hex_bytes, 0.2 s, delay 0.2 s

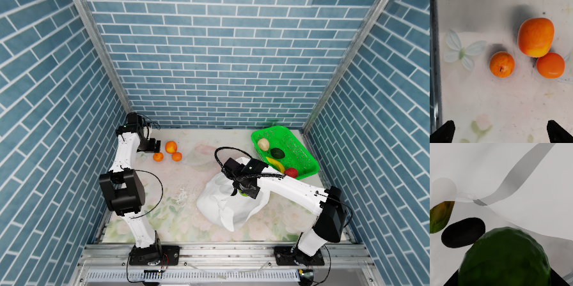R 158 741 355, 16 94 29, 86 2 -51, 68. L -316 720 548, -1 93 37, 100 1 1, 93. Camera 889, 2 77 64, 100 -2 0

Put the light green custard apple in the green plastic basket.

A7A8A594174B84699BB788038007FD800800800000
